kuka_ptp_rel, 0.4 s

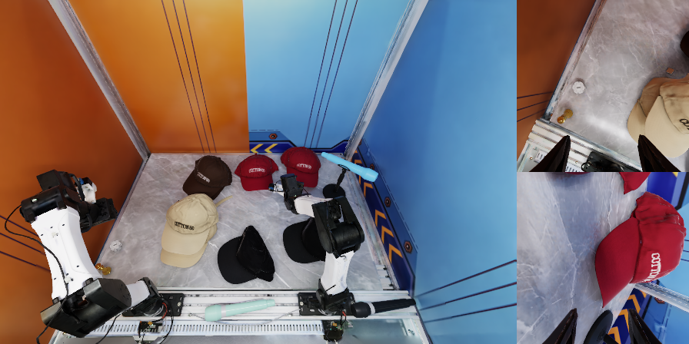R joints 18 108 57 7 28 -68, 464 -242 69, 76 -25 -60, 58 -16 80, 46. L joints 36 71 85 -81 4 11, 207 439 266, 37 17 -92, 42 -91 0, 66. Camera -134 -64 891, 65 0 -76, 0 -100 0

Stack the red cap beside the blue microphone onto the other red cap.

R: PTP_REL {A1 -4.03, A2 2.35, A3 -1.30, A4 5.97, A5 -3.20, A6 -3.35}
R: GRIP(44.8)
L: GRIP(65.5)
